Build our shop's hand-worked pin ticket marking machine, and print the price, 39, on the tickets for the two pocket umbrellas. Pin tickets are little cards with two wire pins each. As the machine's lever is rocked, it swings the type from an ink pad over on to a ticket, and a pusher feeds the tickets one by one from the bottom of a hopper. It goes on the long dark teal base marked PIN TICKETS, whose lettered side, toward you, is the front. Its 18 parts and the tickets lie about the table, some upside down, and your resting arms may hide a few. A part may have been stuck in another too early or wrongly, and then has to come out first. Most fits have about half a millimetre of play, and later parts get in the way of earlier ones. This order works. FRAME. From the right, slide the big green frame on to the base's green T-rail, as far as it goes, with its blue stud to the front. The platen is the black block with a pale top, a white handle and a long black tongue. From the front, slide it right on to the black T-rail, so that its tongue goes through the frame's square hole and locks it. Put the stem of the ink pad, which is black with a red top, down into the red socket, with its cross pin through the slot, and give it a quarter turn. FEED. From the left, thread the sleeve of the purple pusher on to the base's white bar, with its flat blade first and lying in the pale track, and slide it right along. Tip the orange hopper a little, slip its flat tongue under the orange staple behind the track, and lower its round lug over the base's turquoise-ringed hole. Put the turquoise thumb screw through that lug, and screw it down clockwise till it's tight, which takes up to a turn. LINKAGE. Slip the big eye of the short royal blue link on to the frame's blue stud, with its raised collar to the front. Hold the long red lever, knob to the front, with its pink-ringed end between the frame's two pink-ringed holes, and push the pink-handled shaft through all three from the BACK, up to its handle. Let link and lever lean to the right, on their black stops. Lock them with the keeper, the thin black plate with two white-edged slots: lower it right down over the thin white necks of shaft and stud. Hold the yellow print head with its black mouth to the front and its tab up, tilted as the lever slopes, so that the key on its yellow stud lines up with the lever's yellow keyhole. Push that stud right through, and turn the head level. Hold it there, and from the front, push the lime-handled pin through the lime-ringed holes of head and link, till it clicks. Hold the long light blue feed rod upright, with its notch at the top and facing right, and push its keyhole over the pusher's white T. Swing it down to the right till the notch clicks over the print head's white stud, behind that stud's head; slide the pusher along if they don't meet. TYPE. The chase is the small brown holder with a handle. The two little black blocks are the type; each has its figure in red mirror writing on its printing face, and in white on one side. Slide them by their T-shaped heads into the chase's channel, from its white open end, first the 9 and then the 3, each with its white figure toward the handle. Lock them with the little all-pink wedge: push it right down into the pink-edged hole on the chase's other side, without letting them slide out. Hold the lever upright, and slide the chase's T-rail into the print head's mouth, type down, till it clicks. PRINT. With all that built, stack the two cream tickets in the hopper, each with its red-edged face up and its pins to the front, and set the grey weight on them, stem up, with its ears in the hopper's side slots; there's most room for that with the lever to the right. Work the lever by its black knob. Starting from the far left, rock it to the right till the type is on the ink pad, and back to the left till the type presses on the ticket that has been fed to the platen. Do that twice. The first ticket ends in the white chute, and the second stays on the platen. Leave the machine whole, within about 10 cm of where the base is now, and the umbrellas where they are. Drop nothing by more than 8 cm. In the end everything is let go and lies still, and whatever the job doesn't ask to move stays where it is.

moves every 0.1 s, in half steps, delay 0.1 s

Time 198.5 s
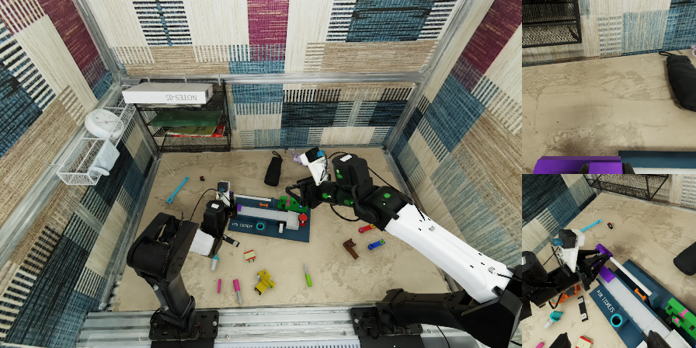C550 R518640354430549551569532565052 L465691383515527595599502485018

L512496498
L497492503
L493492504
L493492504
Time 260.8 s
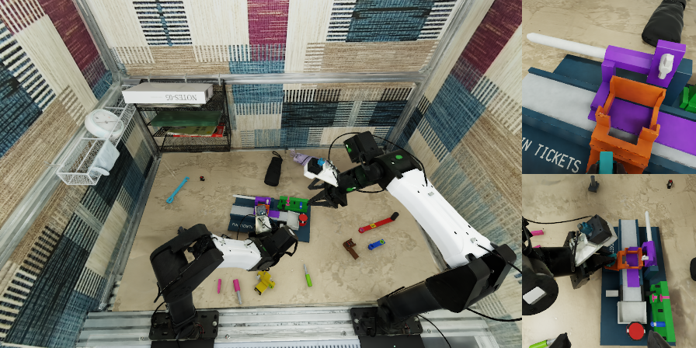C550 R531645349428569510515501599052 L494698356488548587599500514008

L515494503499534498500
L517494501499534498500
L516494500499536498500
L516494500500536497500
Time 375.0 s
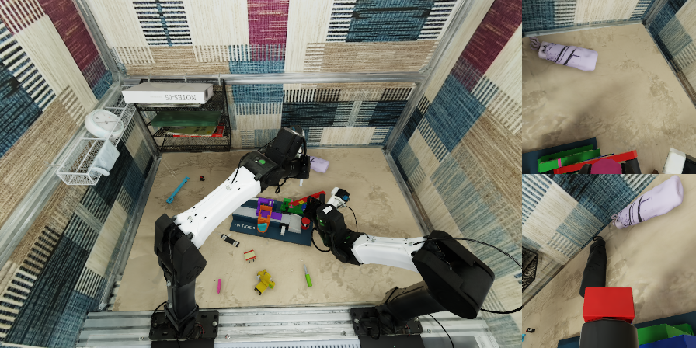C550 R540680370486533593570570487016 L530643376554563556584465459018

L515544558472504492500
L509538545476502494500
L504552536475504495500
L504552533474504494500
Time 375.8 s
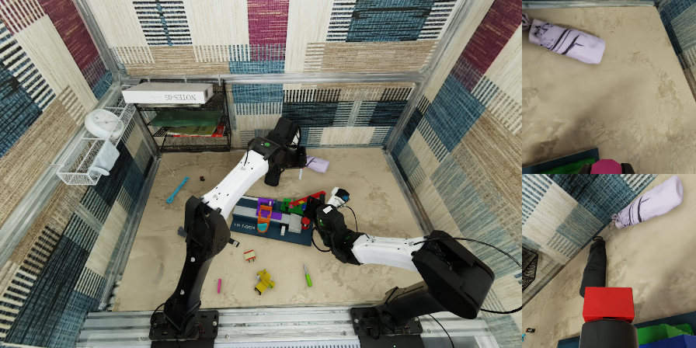C550 R541680370486533593570570487016 L531658393556571542583454467018

L498566535474502494500
L495556525478502495500
L491566521477500498500
L490574513477500501500
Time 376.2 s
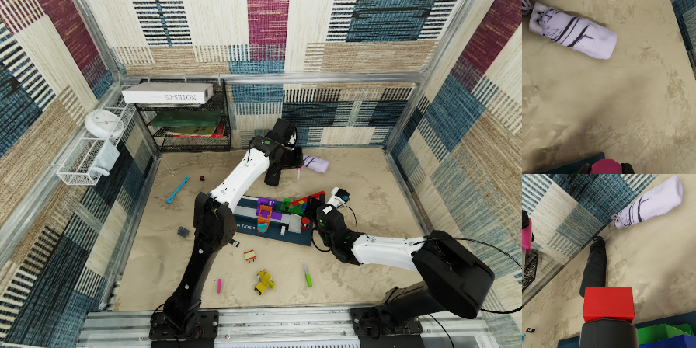C550 R541680370486533593570570487016 L531668399557574536582450472018

L497578518477500498500
L497562515482500497500
L494574505480500501500
L495572497480500504500
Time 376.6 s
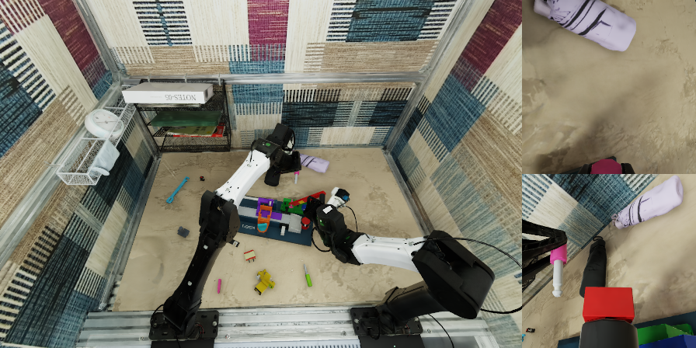C550 R541680370486533593570570487016 L530678402556577531583450477018

L498566494483502504500
L499572490480502504500
L497566487481502503500
L498550488486502502500
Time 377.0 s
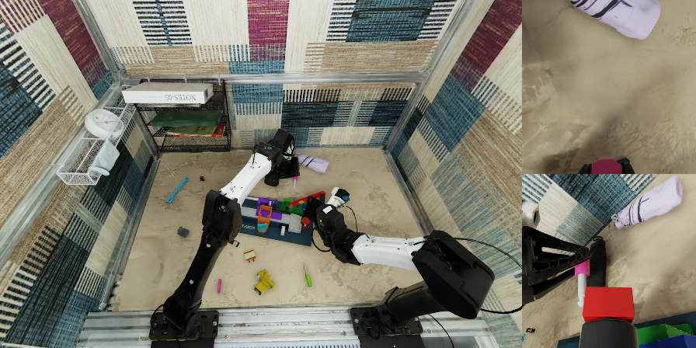C550 R541680370486533593570570487016 L530688401553581526585451479018

L496542485486504502500
L497538487487504500500
L497544484484504500500
L494546481484506500500
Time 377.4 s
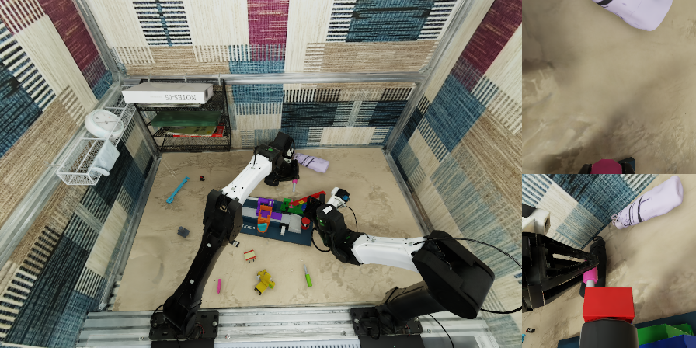C550 R541680370486533593570570487016 L530690400553581524585451480018

L493546482486506502500
L493546482486506502500
L494538487487504500500
L494536487487504500500
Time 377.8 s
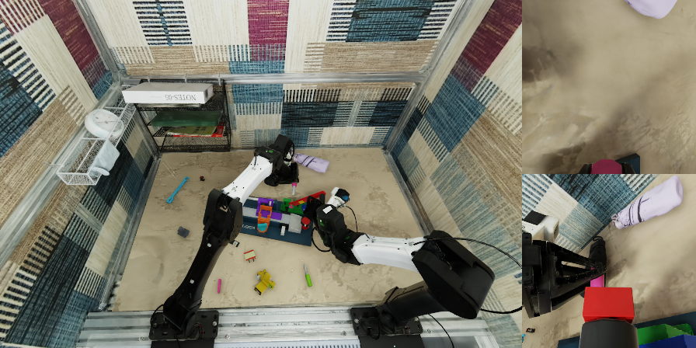C550 R541680370486533593570570487016 L530693399553583520585451481018

L494536487488504502500
L494532490488504502500
L494532490490504501500
L494530490490504501500
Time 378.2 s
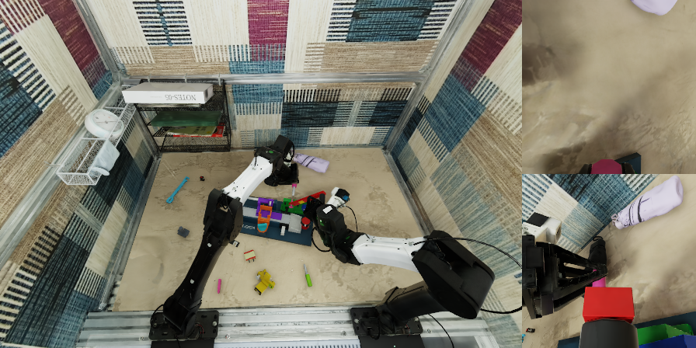C550 R541680370486533593570570487016 L530695398552583519585451481018

L494522490492504499500
L495518494493502501500
L495516494493502501500
L496512495
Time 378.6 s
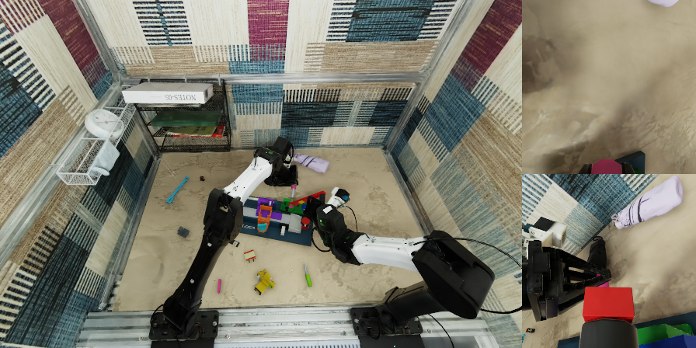C550 R541680370486533593570570487016 L529697397552584516585450482018

hold
L503486503
L504484505
L504486505
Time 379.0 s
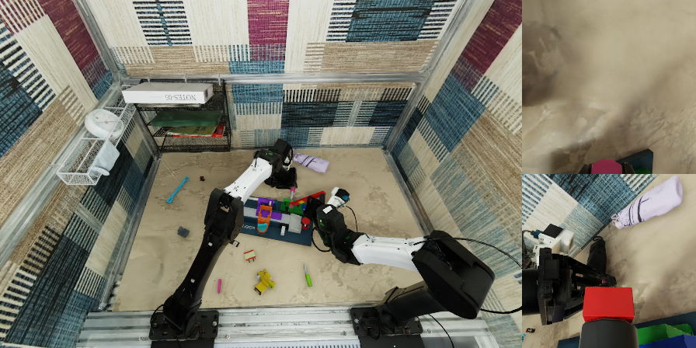C550 R541680370486533593570570487016 L529698397552584514585450482018

L501492502
L501496502
L501496502
L501496502
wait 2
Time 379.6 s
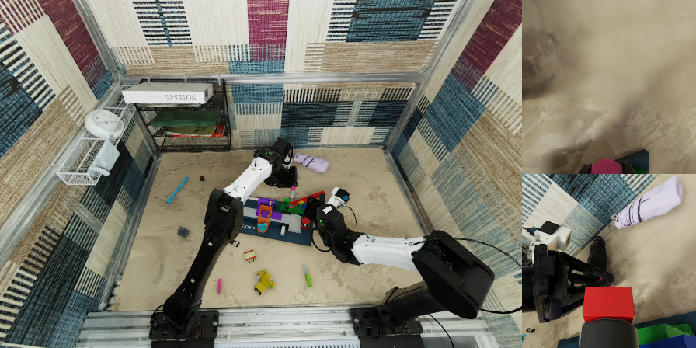C550 R541680370486533593570570487016 L529698397553584514585450482018

hold
L502498496
L504500492
L504500492
L504498492
L505488496
L506484498
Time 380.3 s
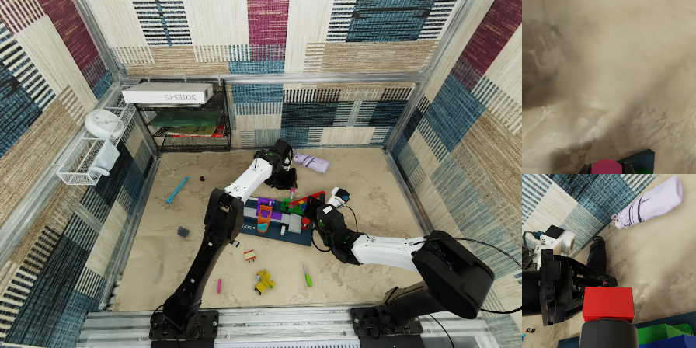C550 R541680370486533593570570487016 L529700396552585513585451483018

L504480499
L503474503506500498500
L502474506506500498500
L503484503
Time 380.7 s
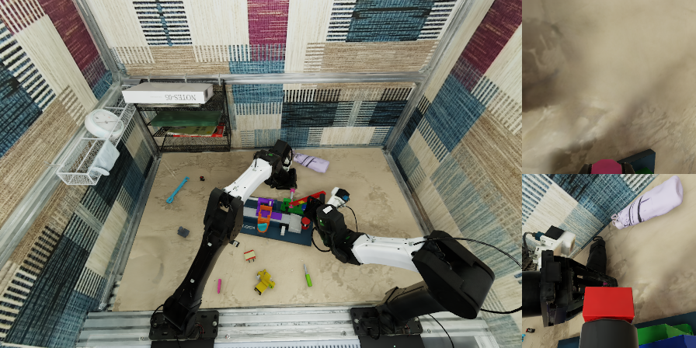C550 R541680370486533593570570487016 L529698396552584514585450482018

L501496502
L500504500
L500504500
L500504500
L500504500
L500504500
L500504500
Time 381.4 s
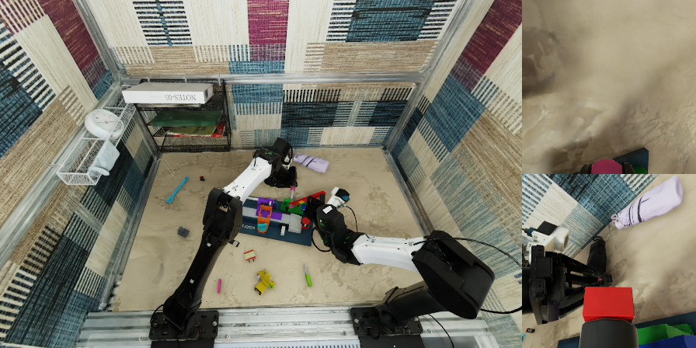C550 R541680370486533593570570487016 L529697397553584515585450481018

L500508497
L499510496
L499512496
L499512496
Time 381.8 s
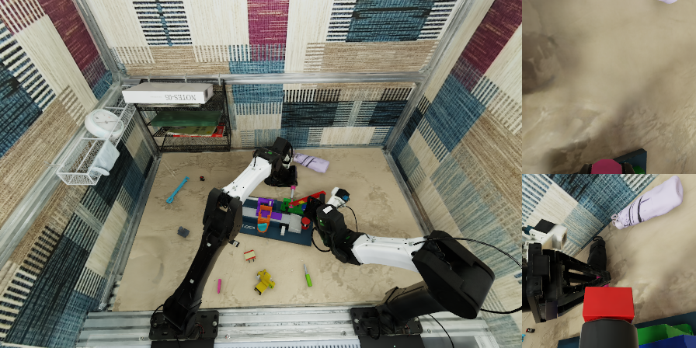C550 R541680370486533593570570487016 L529696397553584516585450481018

L500508497498500501500
L503502497
L505506496
L505510493
L502510496
L500510497
hold
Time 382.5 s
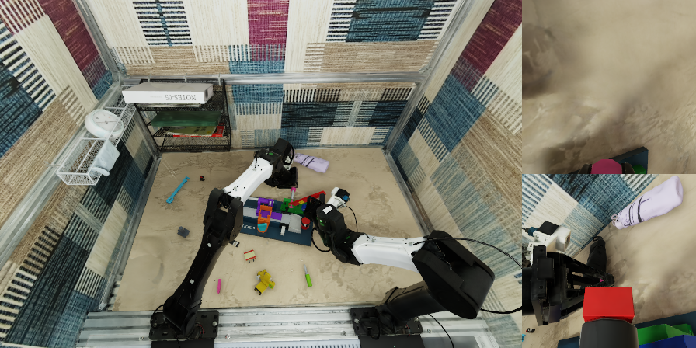C550 R541680370486533593570570487016 L530698396552584514585451481018

hold
hold
L501498502
L503494500
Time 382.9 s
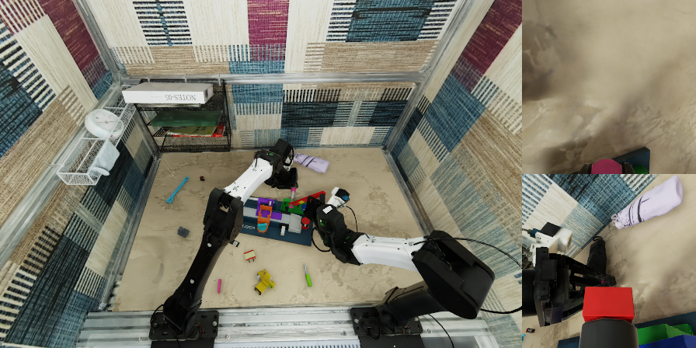C550 R541680370486533593570570487016 L529699396552584514585451482018

L503490497
L503484495
L501482492
L501478489
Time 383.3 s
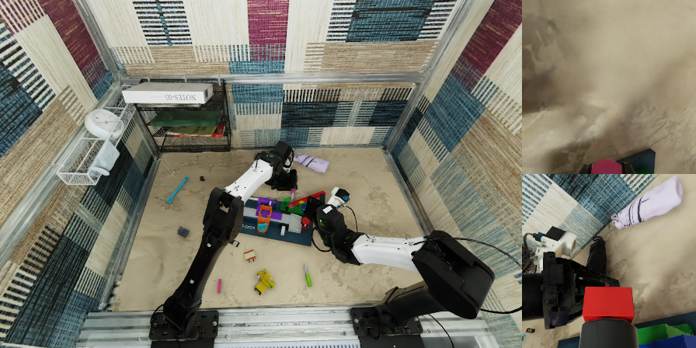C550 R541680370486533593570570487016 L529700395552584515585451482018

L501480486
L500482482
L501484476
L501484473
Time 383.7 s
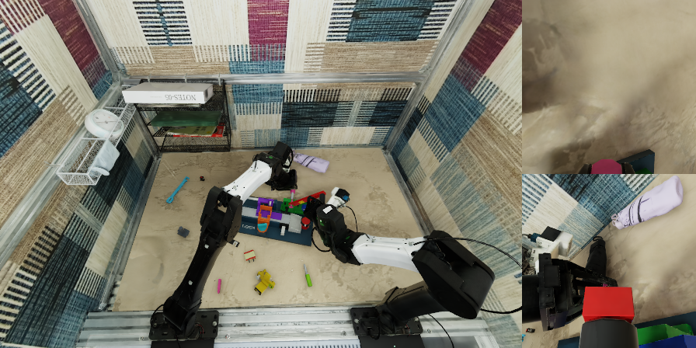C550 R541680370486533593570570487016 L529699395552583518585451481018

L500486469
L500488466494504500500
L499490462493504501500
L497492456488504502500
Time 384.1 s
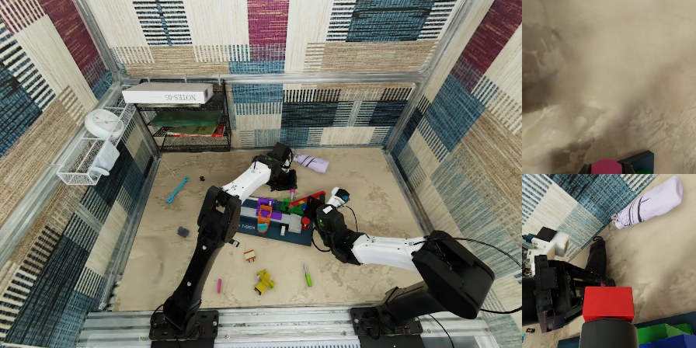C550 R541680370486533593570570487016 L529699395553582521585451480018

L498494457487504503500
L498496457487506503500
L501496457486506502500
L499498456484506503500
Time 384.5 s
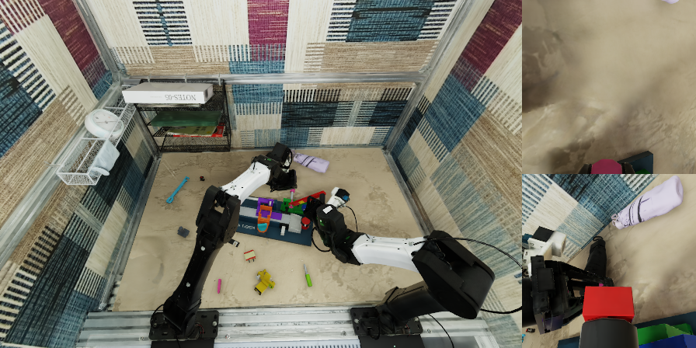C550 R541680370486533593570570487016 L528698395553582522585451480018

L499498456484506503500
L499498456484506503500
L499498459486506502500
L500500460486506502500
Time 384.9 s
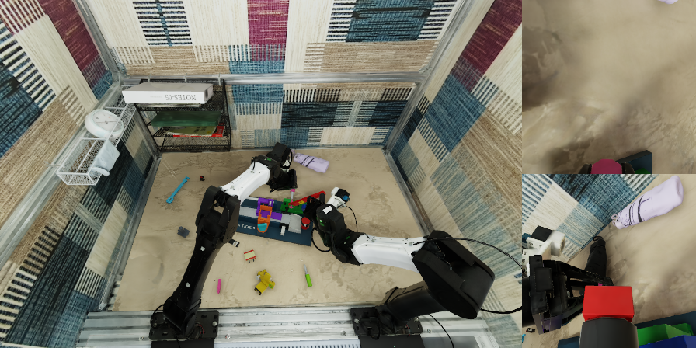C550 R540680370486532593570570487016 L529697394553582521584450480018

L495508470487504503500
L499500496
L500496513
L501496517506498498500
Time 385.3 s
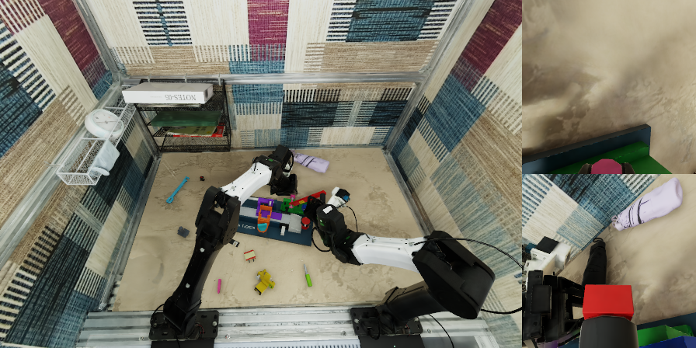C550 R541680370486532594570570486016 L528698388551585513585451482018

L501496517506498498500
L501496517506498498500
L503496516506498498500
L502496514506498498500
L502496514506498498500
L502496514
L503496513
L505496512
L501496504503500495500
R497500500 L496496495501498492500
L492500491499498493500
R500498500 L490504485
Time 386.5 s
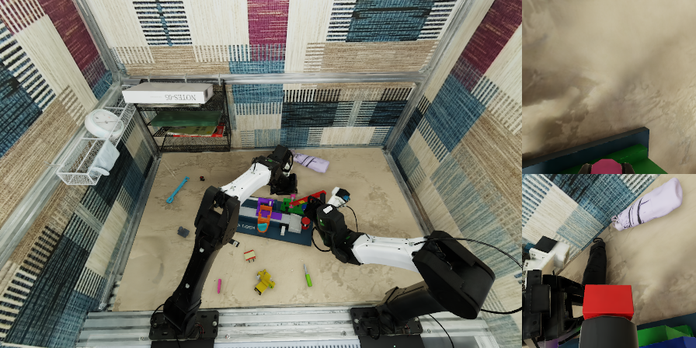C550 R541680370486532594570570486016 L528698388554583515584449481018

R503498500 L491504484495500504500
R504498502 L492504481496500508500
R503500500 L494504481496500511500
L494500481498500513500
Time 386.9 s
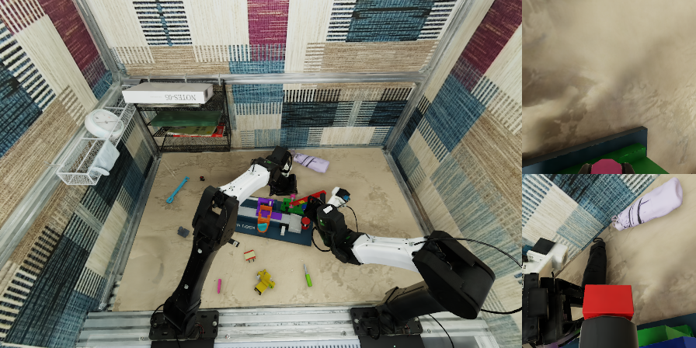C550 R541680370486532594570570487016 L528698388554583515584449481018

R502500499 L492500481496500511500
R499502498 L490502479496500508500
R499500498 L489502478494500505500
L487506475493500504500
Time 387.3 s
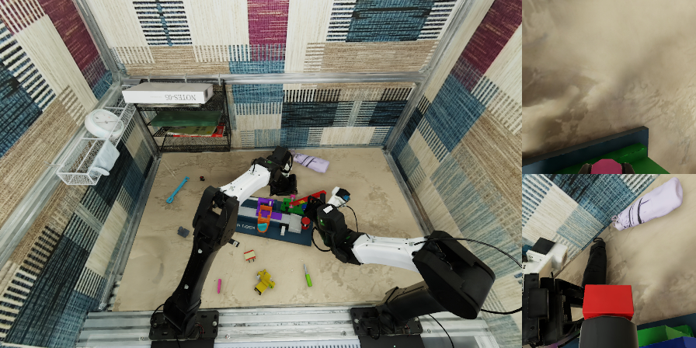C550 R541680370486532594570570487016 L528698388553583516584450481018

L488506476493500504500
L488504479493500504500
L489504483495500504500
L489504483495500504500
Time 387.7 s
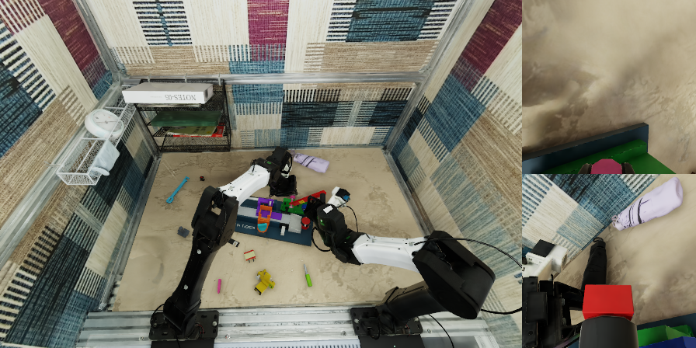C550 R541680370486532594570570487016 L528698387553583515584449481018

L489504483494500505500
L490504485494500505500
L490504485494500505500
L491504486495500504500
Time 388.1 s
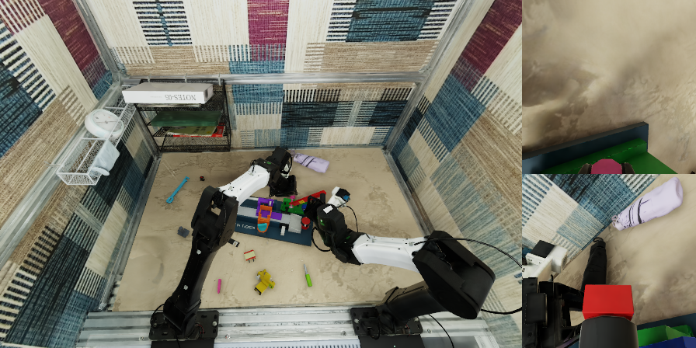C550 R541680370486532594570570487016 L528698386554583515584449482018

L492504488495500504500
L492504491
L492502494
L492502494
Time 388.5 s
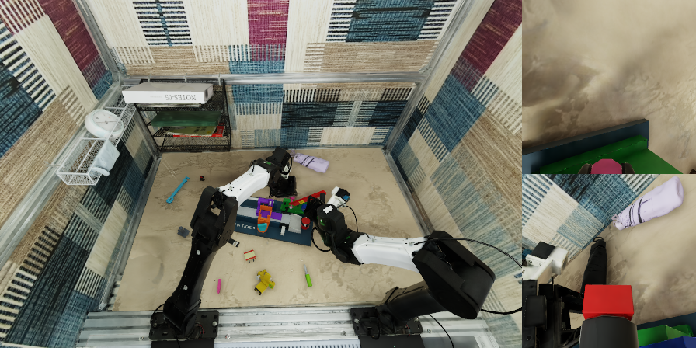C550 R541680370485532594570570487016 L527698386553583514584449482018

L494502492
L495502494
L496502495
L495502497
L496502495
L496502495
L496502495
L496502495
L496502495
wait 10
L498500501
L498498507500498500500
L498498507500498500518
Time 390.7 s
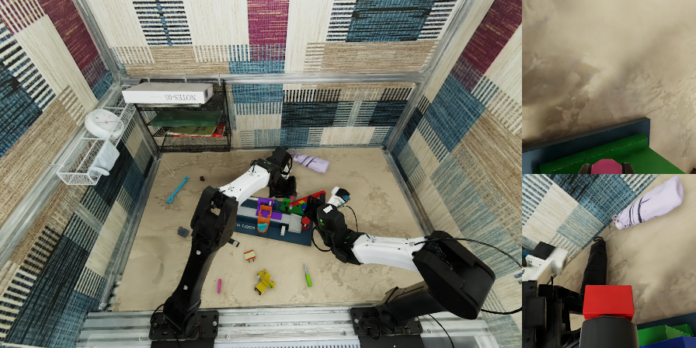C550 R541680370485532593570570487016 L527698385552584514585450482018

L501500507500498500518
L502504509502500499512
L507514515
L509518516
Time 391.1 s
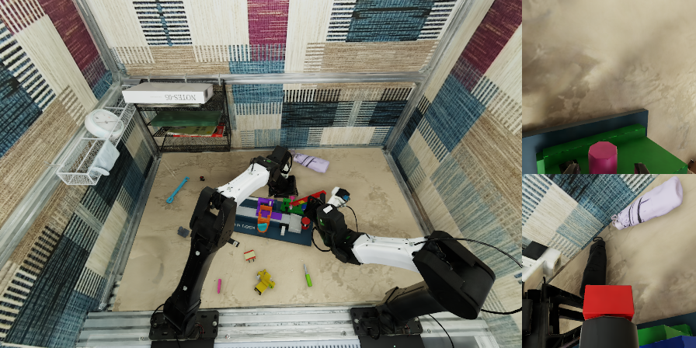C550 R541680370486533593570570486016 L526696384551585512585451482034

L510518518
L510518518
L507518515
L507518515
L507518515
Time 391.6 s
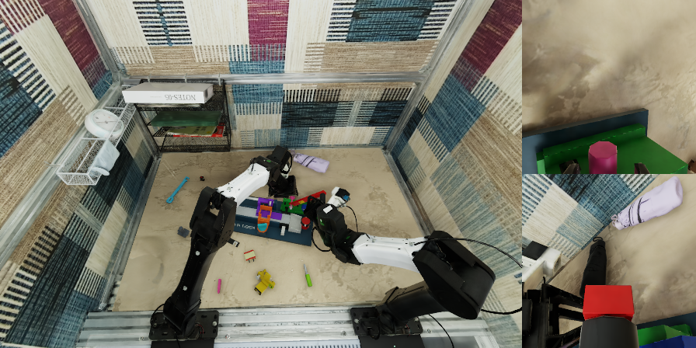C550 R541680370486533594570570486016 L526696384551585512585451482035

L507516515
L505512512
L502506506
hold
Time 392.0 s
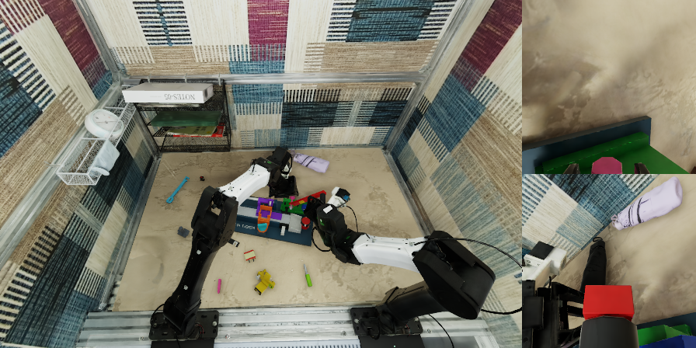C550 R541680370486533594570570486016 L527698385552584513585451481035

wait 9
L490484495498500501500
L479470491
L470452489498502501500
L460436487
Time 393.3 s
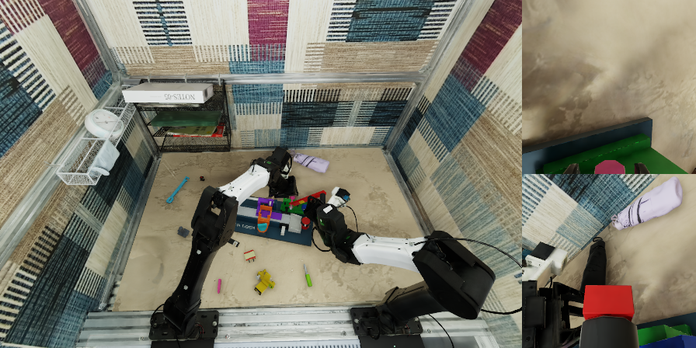C550 R541680370486533594570570486016 L526698385552585513585451483035

L458418488503506500500
L462404493509510498500
L465408493516518497500
L471412493522524495500
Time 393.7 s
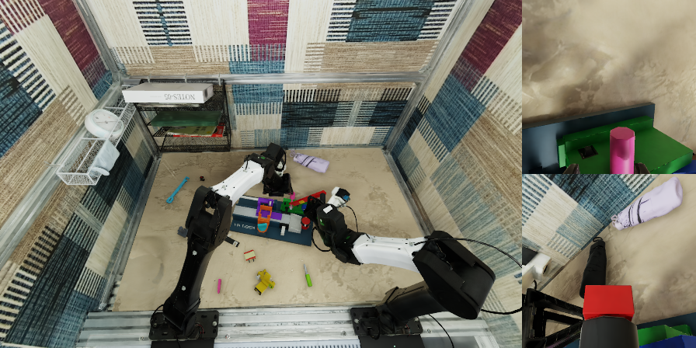C550 R541680370486532594570570486016 L520692384551585511585451482035

L471414488528532492500
L466418482530538493500
L461422475533544493500
L458422475536546493500
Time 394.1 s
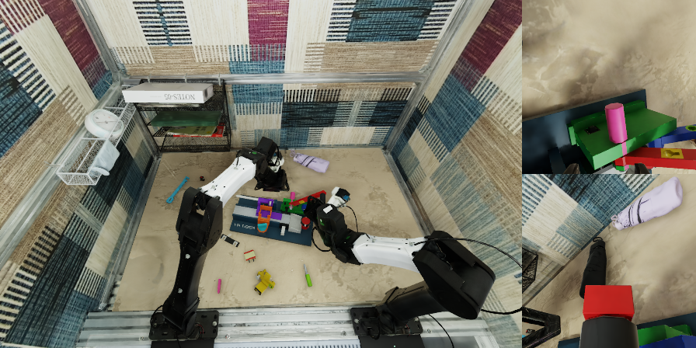C550 R541680370486532594570570486016 L515683383555582512580451465035

R496498498501498507500 L458424472539548493500
R493496495502496514500 L459422470542548494500
R496500495504496520500 L460424465542550494500
R500504494506494526500 L460426465543550492500
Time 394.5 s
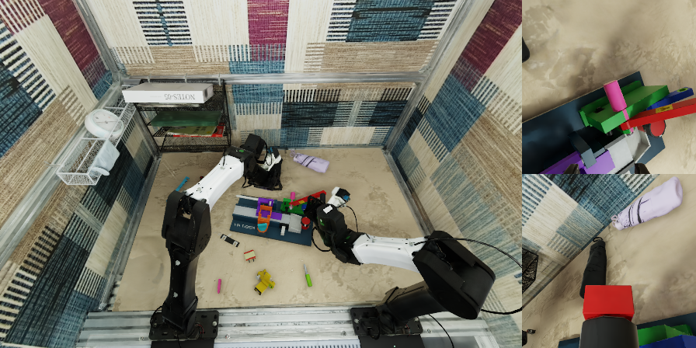C550 R541680370486532594569571486016 L508676379560579513570456443035

R500508494506494529500 L462430464543548492500
R499508496505494527500 L465438464539542493500
R497506497504494523500 L475446471532534494500
R496506495504496520500 L481452474530530495500
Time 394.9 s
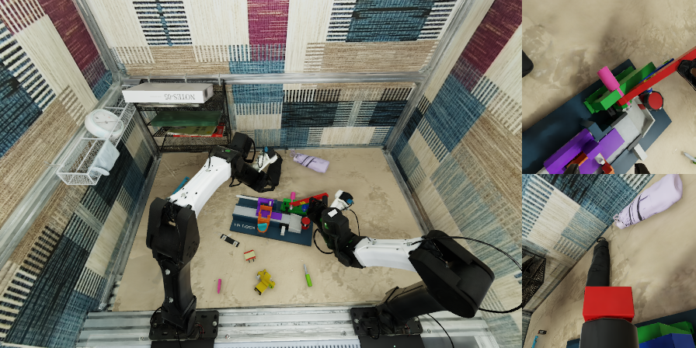C550 R543682370482529594563577488016 L502669376564575514557466425035

R496506495503496519500 L484458475526526496500
R496508495503496516500 L484462475523522496500
R495508497502494514500 L487460482520518496500
R495508497500494513500 L489462483519516494500
